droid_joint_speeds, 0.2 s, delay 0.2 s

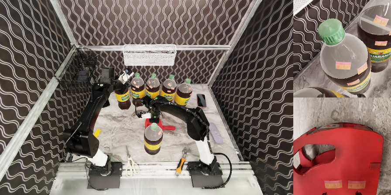R joints 47 123 104 -69 0 -38, 293 2 83, 3 3 -100, 99 -10 2, 30. L joints -9 90 93 -38 23 32, 440 171 327, 68 -49 -55, -69 -68 -25, 34. Camera -124 57 884, 62 -1 -78, -1 -100 0

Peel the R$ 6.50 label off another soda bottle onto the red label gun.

[-0.16, -0.61, -0.59, 1.14, -0.28, 0.40, 0.40, 0.00, 0.00, 0.00, 0.00, 0.00, 0.00, 0.64]
